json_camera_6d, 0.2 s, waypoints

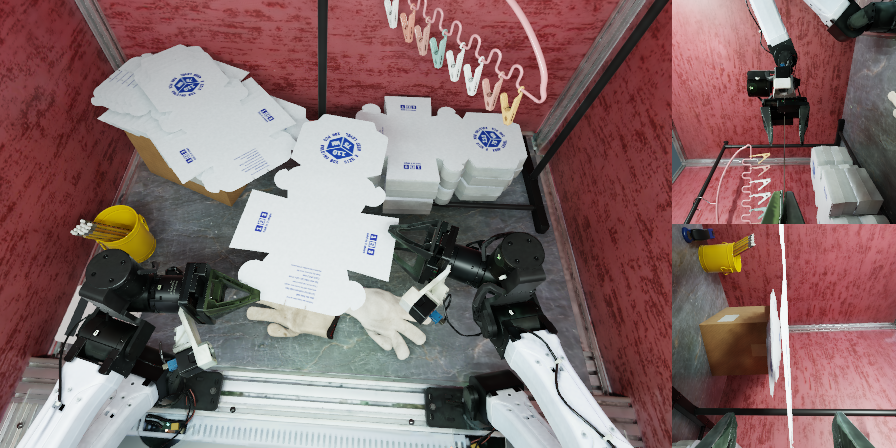R 97 27 644, -92 -33 19, 1 -53 -85, 54. L -128 108 590, 100 2 0, -1 50 87, 2. Camera 853, 1 -50 -86
{"right": {"position": [0.097, 0.027, 0.644], "rotation": [-0.383, 0.782, -0.492, 0.015, -0.528, -0.849], "gripper": 0.054}, "left": {"position": [-0.128, 0.108, 0.590], "rotation": [-0.017, 0.868, -0.496, -0.010, 0.495, 0.869], "gripper": 0.002}}

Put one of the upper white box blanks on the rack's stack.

{"right": {"position": [0.098, 0.024, 0.647], "rotation": [-0.415, 0.785, -0.459, 0.009, -0.501, -0.865], "gripper": 0.054}, "left": {"position": [-0.128, 0.108, 0.590], "rotation": [-0.018, 0.871, -0.492, -0.010, 0.491, 0.871], "gripper": 0.000}}
